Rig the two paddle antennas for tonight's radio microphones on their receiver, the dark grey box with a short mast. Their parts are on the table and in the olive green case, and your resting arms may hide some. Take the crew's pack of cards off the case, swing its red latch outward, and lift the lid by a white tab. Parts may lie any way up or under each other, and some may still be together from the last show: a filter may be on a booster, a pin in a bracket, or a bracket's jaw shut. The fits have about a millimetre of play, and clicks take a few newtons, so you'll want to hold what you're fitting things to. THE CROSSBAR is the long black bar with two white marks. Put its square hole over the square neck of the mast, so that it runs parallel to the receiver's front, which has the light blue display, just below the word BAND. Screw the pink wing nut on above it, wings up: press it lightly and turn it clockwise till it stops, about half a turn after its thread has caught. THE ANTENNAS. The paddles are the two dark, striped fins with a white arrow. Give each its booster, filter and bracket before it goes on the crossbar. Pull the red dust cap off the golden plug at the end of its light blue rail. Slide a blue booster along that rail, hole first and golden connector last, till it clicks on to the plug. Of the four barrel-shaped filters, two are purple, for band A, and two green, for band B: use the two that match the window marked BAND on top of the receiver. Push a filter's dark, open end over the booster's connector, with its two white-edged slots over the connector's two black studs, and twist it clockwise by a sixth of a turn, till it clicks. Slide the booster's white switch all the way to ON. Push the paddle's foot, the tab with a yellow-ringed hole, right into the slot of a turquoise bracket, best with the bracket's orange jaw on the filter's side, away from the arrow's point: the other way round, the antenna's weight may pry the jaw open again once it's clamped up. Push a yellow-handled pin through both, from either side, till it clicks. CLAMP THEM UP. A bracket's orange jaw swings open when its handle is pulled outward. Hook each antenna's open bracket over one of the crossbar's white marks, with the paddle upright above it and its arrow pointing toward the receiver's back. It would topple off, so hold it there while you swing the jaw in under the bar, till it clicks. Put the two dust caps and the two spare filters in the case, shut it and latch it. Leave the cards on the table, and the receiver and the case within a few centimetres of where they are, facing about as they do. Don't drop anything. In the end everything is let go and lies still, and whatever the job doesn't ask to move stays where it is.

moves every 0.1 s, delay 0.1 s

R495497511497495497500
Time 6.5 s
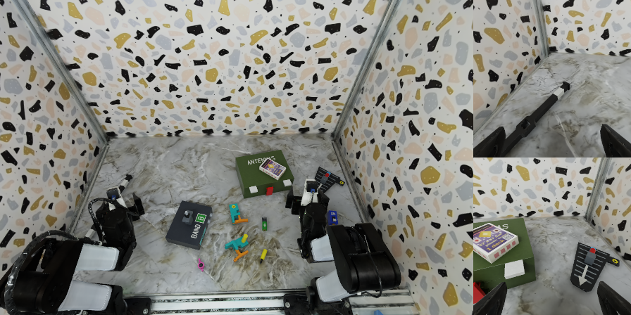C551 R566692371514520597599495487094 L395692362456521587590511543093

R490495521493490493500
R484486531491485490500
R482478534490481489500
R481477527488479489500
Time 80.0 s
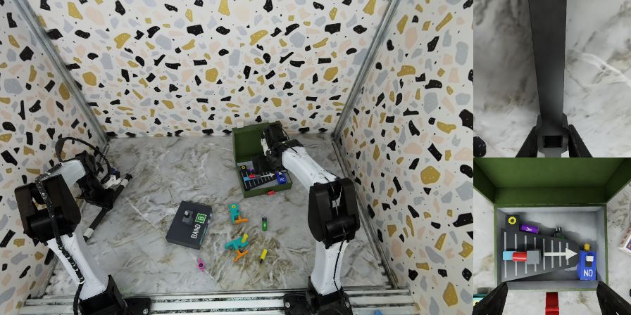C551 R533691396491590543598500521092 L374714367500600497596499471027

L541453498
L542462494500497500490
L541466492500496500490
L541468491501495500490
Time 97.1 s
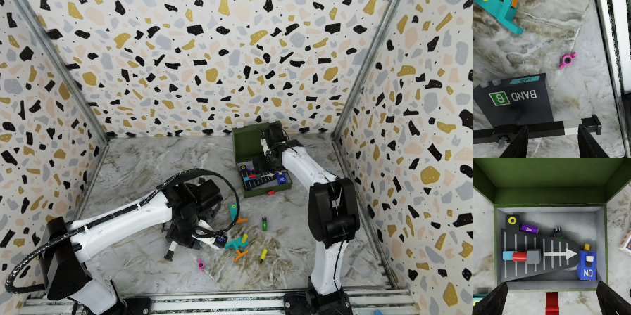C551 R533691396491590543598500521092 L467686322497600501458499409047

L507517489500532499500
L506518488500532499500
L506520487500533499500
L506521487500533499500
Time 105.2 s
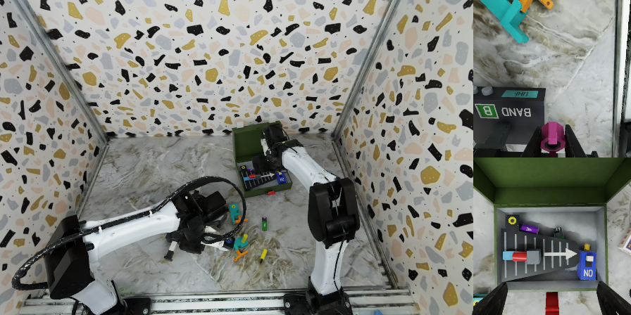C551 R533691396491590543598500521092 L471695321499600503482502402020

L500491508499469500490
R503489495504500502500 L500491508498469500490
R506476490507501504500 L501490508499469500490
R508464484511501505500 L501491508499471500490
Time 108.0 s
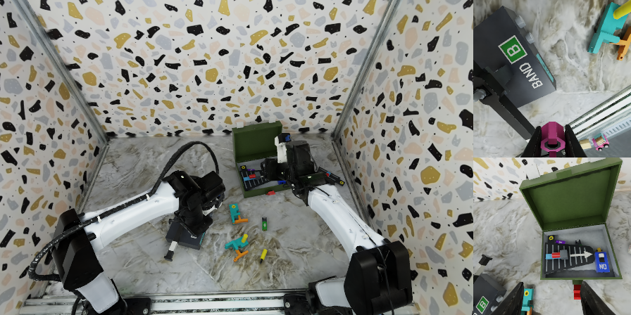C551 R531666381466559573594527522057 L469687329498600502574502432020

R499500500500499500494
R500501500500500500494
R501502500500500499494
R501502500500500499494
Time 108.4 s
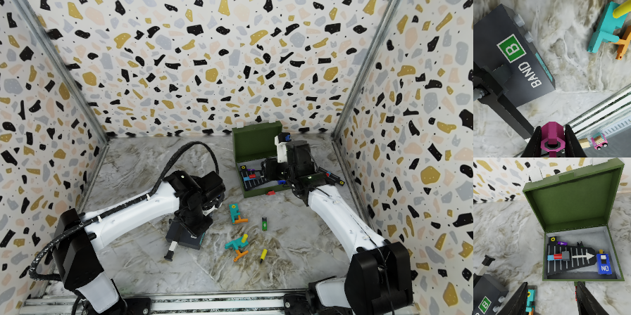C551 R530666381465559573593528522049 L469687329498600501574502433020

R501501500500500499494
R501501500500500499494
R501501500500500499495
hold
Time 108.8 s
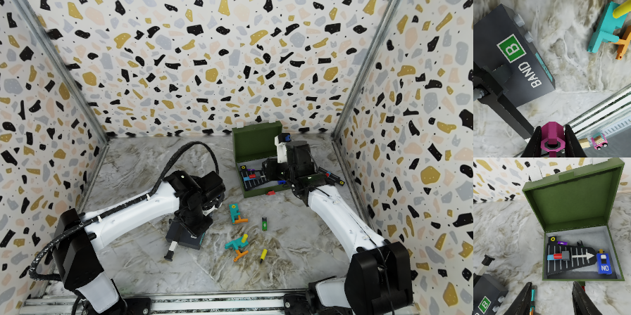C551 R530666381465559573593528522041 L469687329498600501574502433020

hold
hold
R489502498501499507500 L499498503501492500490
R477504496502497515500 L498496506501484500490
R466505493502495523500 L497495507500477499490
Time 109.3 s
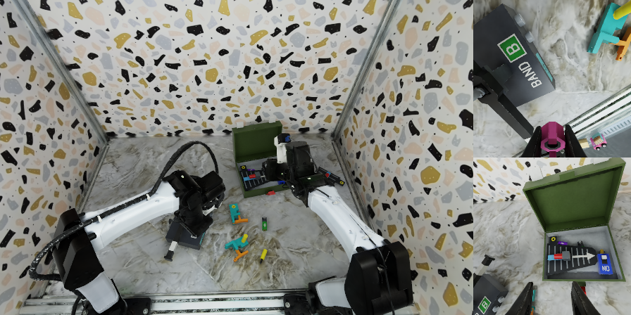C551 R529667380464558573593529523039 L469686329498600501576502435020

R460500493503494527500 L497494507500474499490
R458495492502494529500 L496495506499472500490
R457491491502493530500 L496495506499471500490
R457491488500492530500 L495496505499471500490
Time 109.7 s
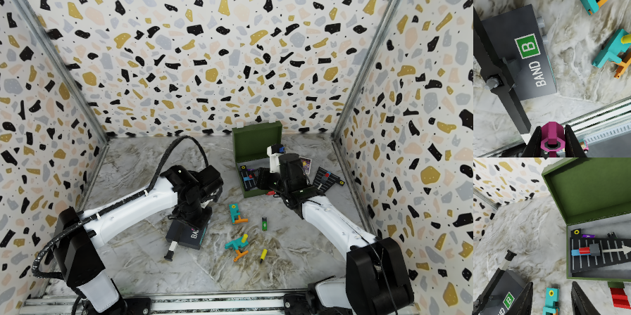C551 R518673376448550569583549527039 L469684332499600501590501456020

R459493486498491530500 L494496505499471500490
R460496483496490529500 L494496505499471501490
R461499481494489528500 L495496505499471501490
R463501478492487527500 L495496505499471501490
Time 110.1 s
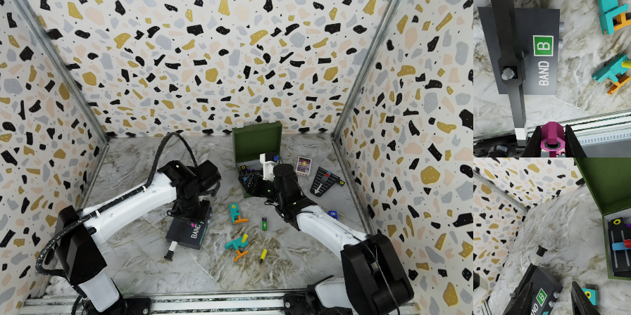C551 R507674370431536563565569531039 L468683335500600501598501482020

R465500476491487526500 L493496505499470500490
R467498474490486525500 L493496505499470500490
R468497473490485525500 L493496505499470500490
R471498474489485523500 L494496505499471501490
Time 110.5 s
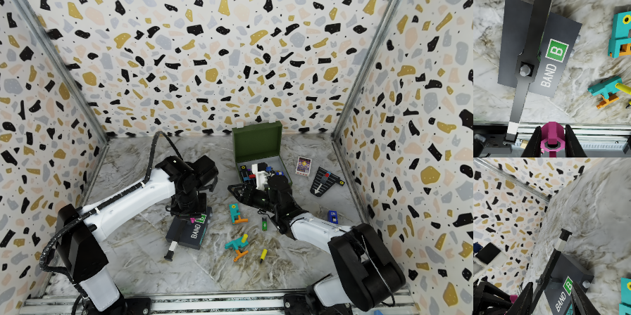C551 R497677362417525551543585529039 L466681338500600501599500511020

R473498475488484522500 L494497504498471501490
R473499480486484521500 L493498504498471501490
R473500486485484520500 L492498504498471501490
R475505503486487517500 L492498503498472501490
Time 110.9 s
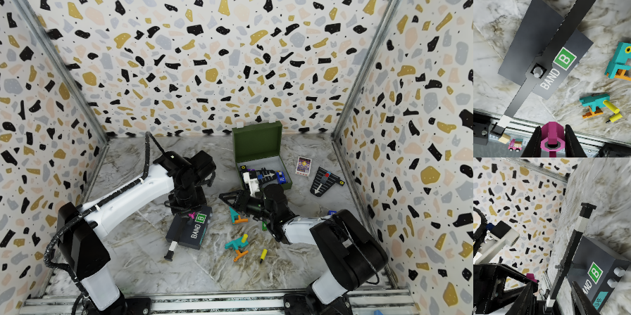C551 R488680355407513536522595521039 L465680340500600501592500538020

R477507519488491514500 L493498503499473501490
R482500525493494511500 L494499501499479501490
R486499530495497509500 L495499501498479501490
R490504533496498507500 L494499502498479501490
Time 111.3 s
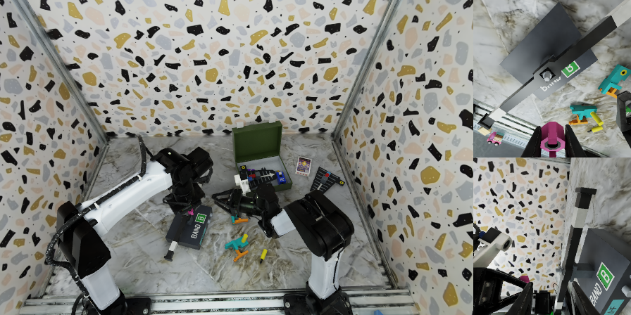C551 R482686358404507526510599508039 L464679342500600501580500560020

R492510533496499505500 L494499502498481501490
R496519535494500504500 L493500501498480501490
R497522535494501504500 L494500501498479501490
R498521532495501503500 L494500500498481501490
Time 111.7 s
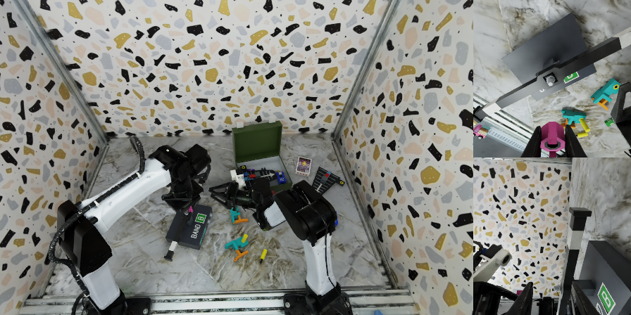C551 R478689367403504525505600503039 L462679344500600501567499574020

R494520531495501503500 L494501501498479501490
R491517527496500503500 L493501501498478501490
R492513522498500502500 L495501501498482501490
R497510514 L494502501498480501490
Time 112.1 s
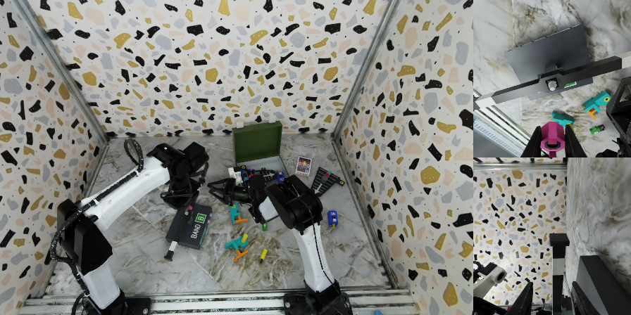C551 R476695376403503525502600499039 L461679346500600501551499586020

R500506507 L494503501498477500490
R501504506 L492507502498474500490
R501504506 L492511503498472500490
R501504506 L494515501498479501490
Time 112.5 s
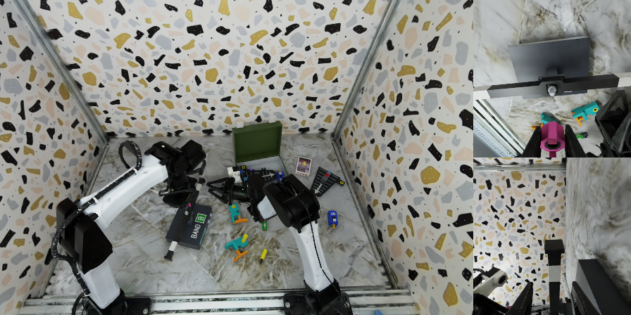C551 R475696377403503525502600498039 L459679347500600501531499595020

R501504506 L497518499498486501490
R501504505 L499517498498492501490
R502504504 L499516498498495501490
R502502503 L499516498499497501490
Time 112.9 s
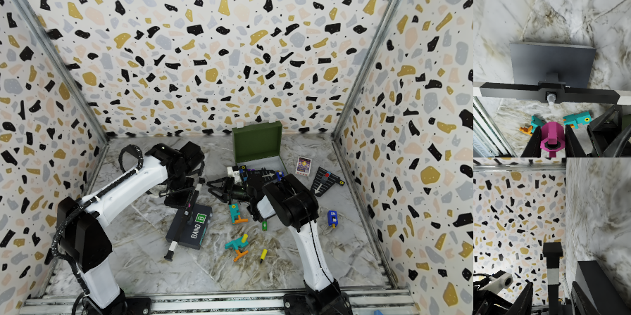C551 R475697378403503525502600497039 L459682348500600500517500599020

L498517497
L498516497498498501490
L498511498
L498507498
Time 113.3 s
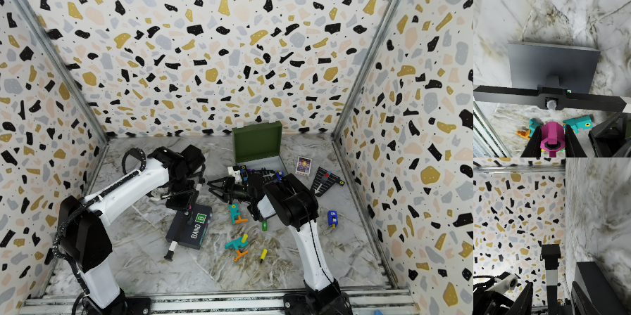C551 R475697378403503525502600497039 L459685348500600500515500599020

L498507496
L498507495
L498507495
L498505496
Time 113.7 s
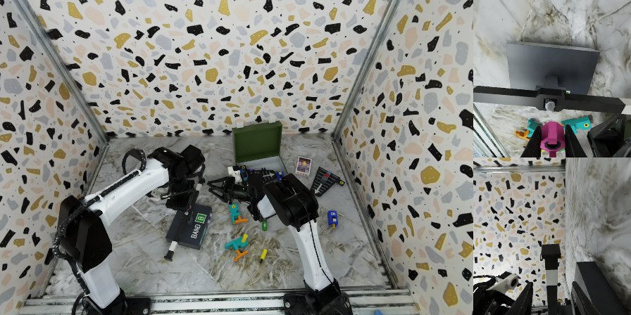C551 R475697378403503525502600497039 L458686348500600500514500599020

L499503498
L500502499
hold
hold
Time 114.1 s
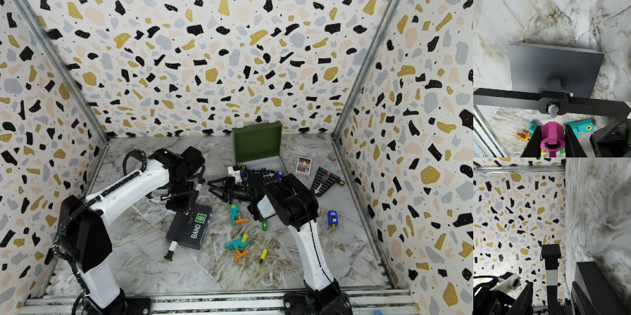C551 R475697378403502525502600497039 L458687348499600499514501599020

hold
R493502504501501501500
R487503507502502502500
R485504508502503502500
R485502506501503502500
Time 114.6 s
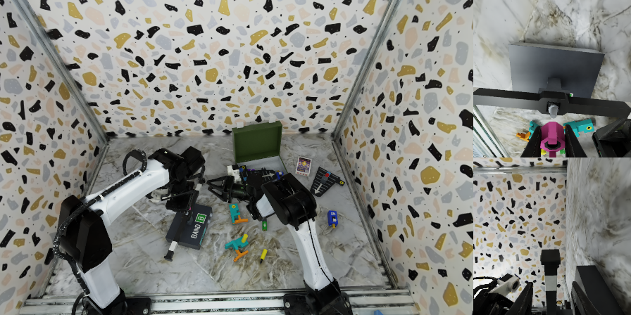C551 R474698380403501525501600499039 L458687348499600499514501599020

R485499503
R486498504
R488498503
R489499503
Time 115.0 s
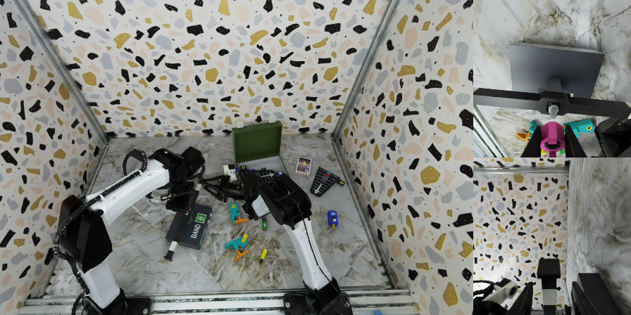C551 R470698381403499526499600500039 L458687348499600499514501599020

R489500501
R488501501
R491503501497502499500
R494505501497502499500
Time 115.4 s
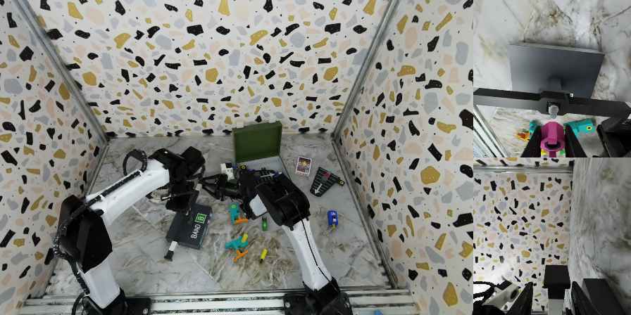C551 R467696382403498526498600502039 L458687348499600499514501599020

R497506501497502498500
R497506501497502498500
R497506501497502498491
R497505501498502499491
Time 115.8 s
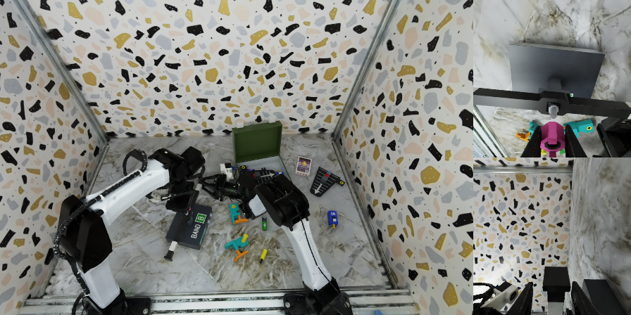C551 R467697382404498526499600501037 L458687348499600499514501599020

R497503500498501499482
R498502500499500499482
R499502500499500500484
R500500501500500500488
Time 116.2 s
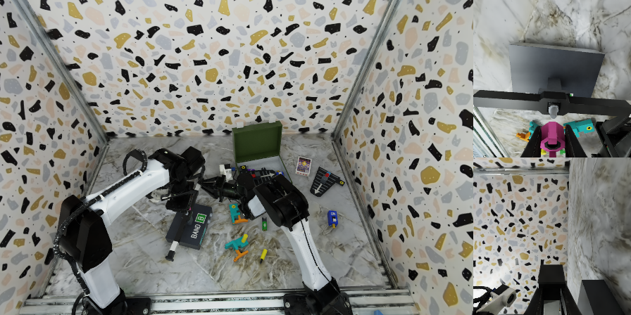C551 R466698382404500527500600499016 L458687348499600499514501599020

R501500501500500500493
R500500501500500500493
R500500501500500500493
hold
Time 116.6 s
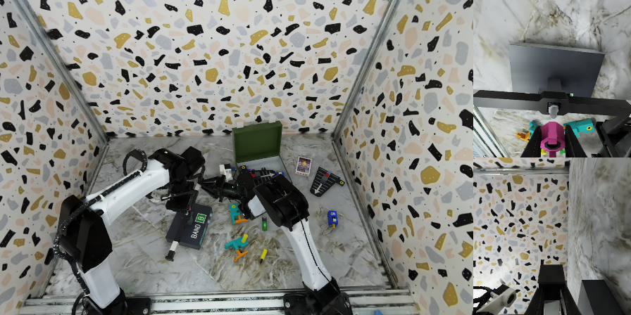C551 R466698382404500527500600499016 L458687348499600499514501599020

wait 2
L500502501501500498490
L501505502502500497490
L501504502502500497490
L501502504503500497490
L502500505503500497490
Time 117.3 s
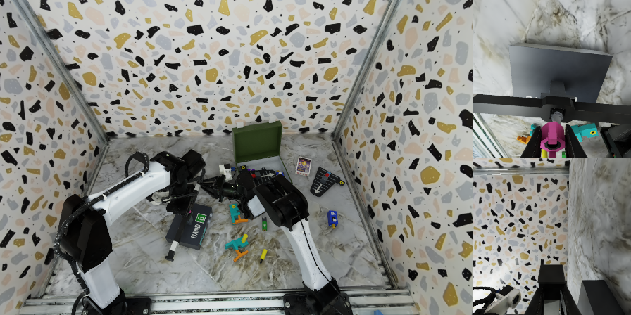C551 R466698382404500527500600499016 L458690347499600497514503599020

L501499504503500497490
L500496504503500497490
L500495503503500498490
L500494503503500498490
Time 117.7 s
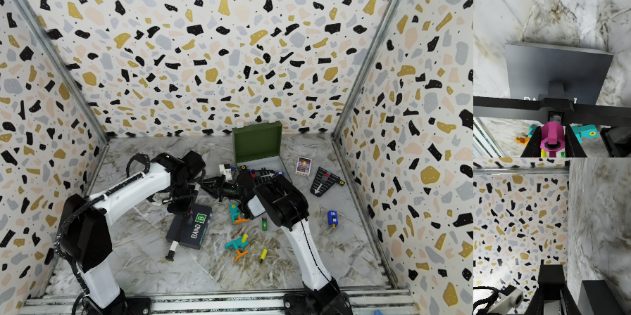C551 R466698382404500527500600499016 L458691347500600498514502599020

L499494503503500498490
L499494502
L499493502
L500493501
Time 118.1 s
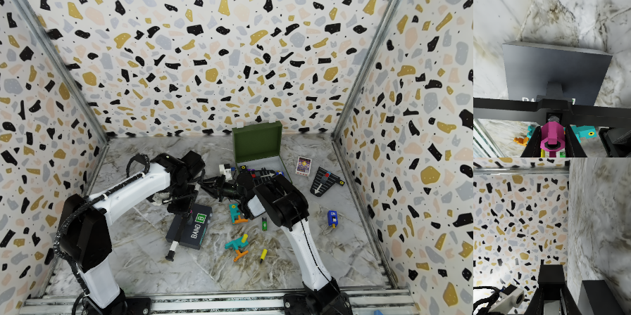C551 R466698382404500527500600499016 L458692348501600499514501599020

L500495501
L500497501
hold
hold
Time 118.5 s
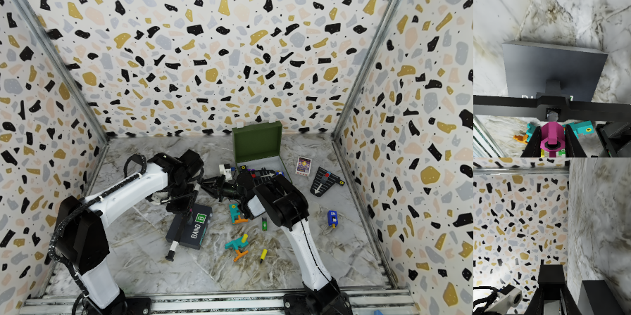C551 R466698382404500527500600499016 L458690348502600500514499599020

hold
L500500501
L499500501
L499502501
L500504501
L502504500
L503504499
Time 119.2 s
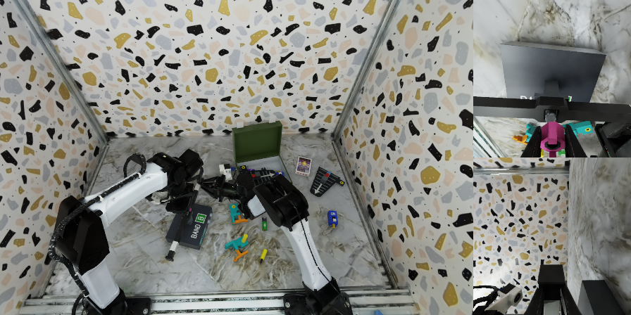C551 R466698382404500527500600499016 L458690348502600501514499599020

L501504498
L499504497
L497504498
L497503499
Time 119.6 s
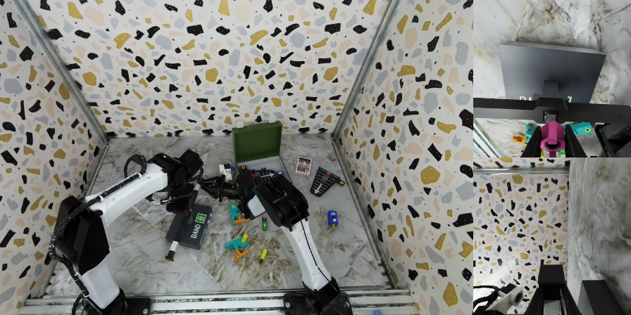C551 R466698382404500527500600499016 L458691348502600501514499599020

L499502501
L502502501
L502502500
L502502499
L501504499
L500505499
L500506499
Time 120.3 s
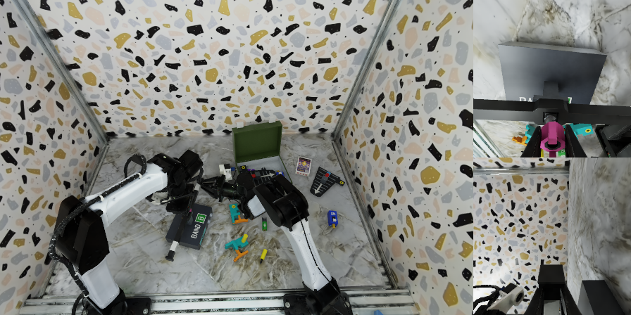C551 R466698382404500527500600499016 L458691349503600501514499599020

L500507499
L500507498
L500506498
L500506498
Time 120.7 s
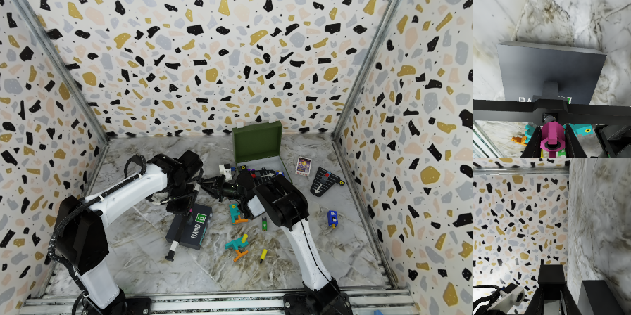C551 R466698382404500527500600499016 L458691349503600501514498599020

L500506498
L500506499
L500506499
L499506499
L499506499
L499506499
L499506499
L499506499
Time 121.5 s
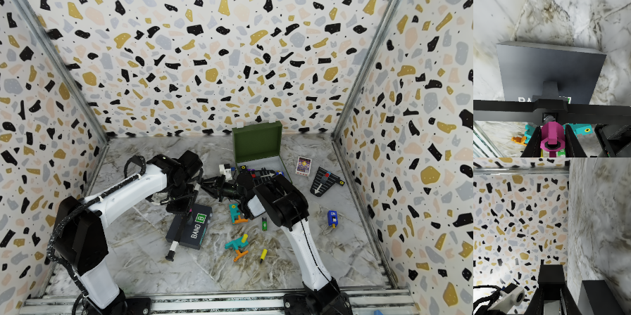C551 R466698382404500527500600499016 L458691349504600502514498599020

L499506499
L499506499
L498502499
L498498499
L498496499
L498493498
L498493498
L499493499
L498493499
L498493499
L499494499
L499494499
L499495500
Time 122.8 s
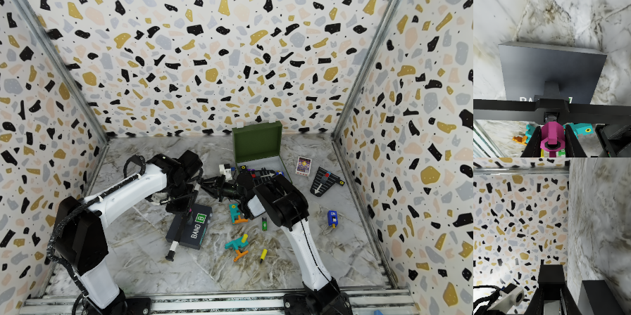C551 R466698382404500527500600499016 L458691348503600501514499599020

L499497501
hold
hold
hold
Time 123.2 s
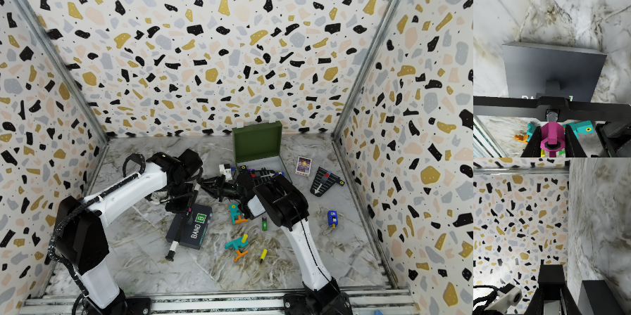C551 R466698382404500527500600499016 L458690348502600500514500599020

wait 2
L501500501
L501501501
L501504501
L501506501
L500507501
L498507501
L498507499
L500507496499501501490
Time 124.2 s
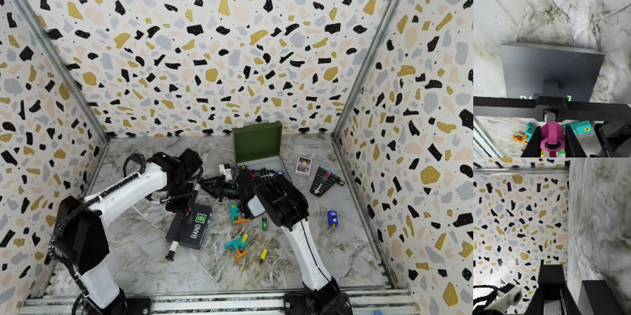C551 R466698382404500527500600499016 L458690349503600501514499599020

L502506496
L503506497
L503506498
L503505499
L501504501
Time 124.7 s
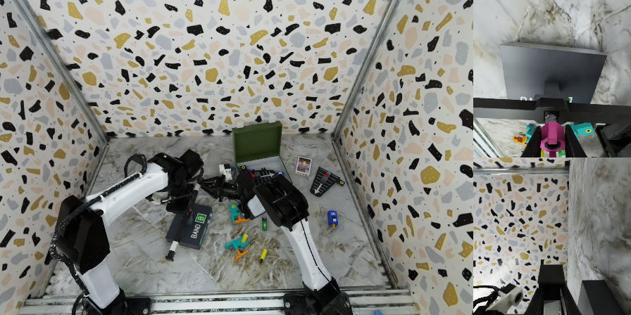C551 R466698382404500527500600499016 L458691348502600500514500599020

L500503502
L499502502
L498501502
L498501501
L497501500
L500501499
L503502498
L502504499
L500506500
L499507500
L499508500
L500508499
L500508499
L500508499
L500508499
L500508499
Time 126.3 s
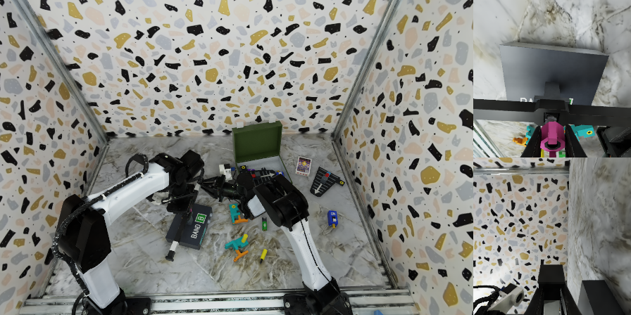C551 R466698382404500527500600499016 L458692348501600500514500599020

L500506501
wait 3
L500503500
L500506500
L500508500
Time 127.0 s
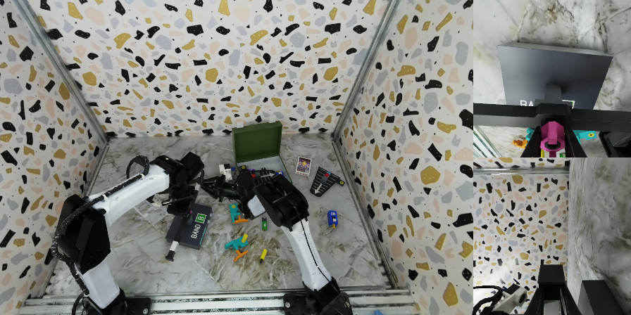C551 R466698382404500527500600499016 L458693348502600500514500599020

L500508500500523500490
L500508500500546501490
L500508500500566502490
L500508499500576502490
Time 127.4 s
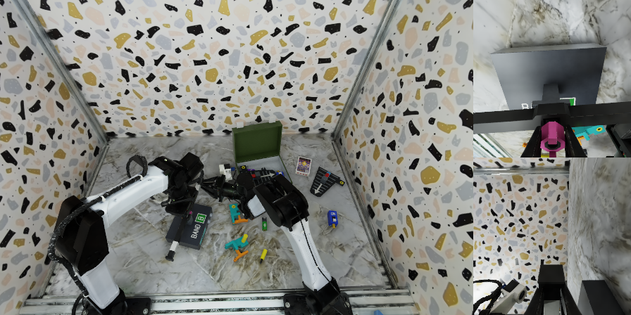C551 R466698382404500527500600499016 L458693348503600501536498593020

L499508499501581503490
L499508499501583503490
L499508499501585503490
L499508500501586503490
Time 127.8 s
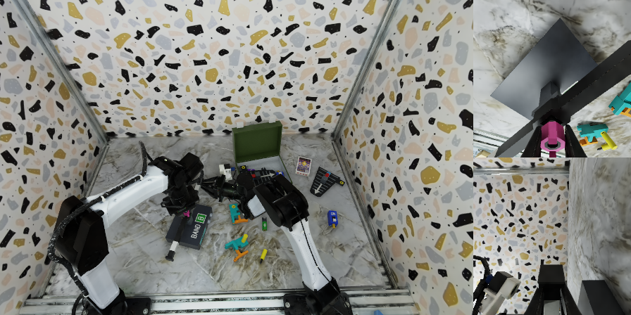C551 R466698382404500527500600499016 L458693347503600501590497544020

L500508501501586502490
L500508501501586502490
L501507501501586502490
L501507501501586502490
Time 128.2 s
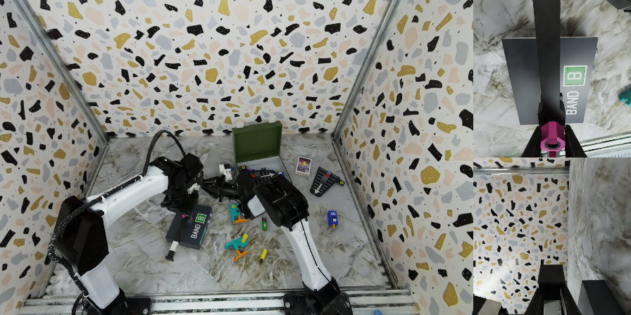C551 R466698382404500527500600499016 L457694347502600501594498466020

L502507500501586501490
L502507500501586501490
L502507500500586501490
L502506500500586501490
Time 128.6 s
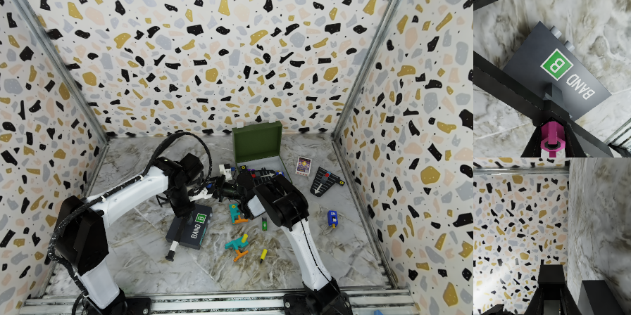C551 R466698382404500527500600499016 L457694348502600501540500408020

L502506500500586501490
L502506499500586502490
L502506499500586502490
L502505499500586501490
